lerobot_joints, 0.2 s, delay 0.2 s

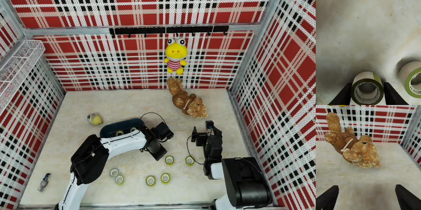R joints 3 89 16 59 5 -2, 383 -299 113, 97 -4 -24, -3 -100 4, 86. L joints -51 126 93 -43 0 0, 303 -62 16, 15 -18 -97, -77 -64 0, 47. Camera -101 -70 904, 63 1 -78, -1 -100 -1
{"right_j1.pos": 2.9, "right_j2.pos": 89.2, "right_j3.pos": 16.4, "right_j4.pos": 58.5, "right_j5.pos": 4.5, "right_j6.pos": -1.6, "right_grip.pos": 100, "left_j1.pos": -50.9, "left_j2.pos": 126.3, "left_j3.pos": 93.3, "left_j4.pos": -43.2, "left_j5.pos": -0.1, "left_j6.pos": 0.1, "left_grip.pos": 55}

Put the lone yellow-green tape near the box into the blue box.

{"right_j1.pos": 2.9, "right_j2.pos": 89.2, "right_j3.pos": 16.4, "right_j4.pos": 58.5, "right_j5.pos": 4.5, "right_j6.pos": -1.6, "right_grip.pos": 100, "left_j1.pos": -50.3, "left_j2.pos": 120.1, "left_j3.pos": 91.8, "left_j4.pos": -44.0, "left_j5.pos": 0.1, "left_j6.pos": -1.2, "left_grip.pos": 32}
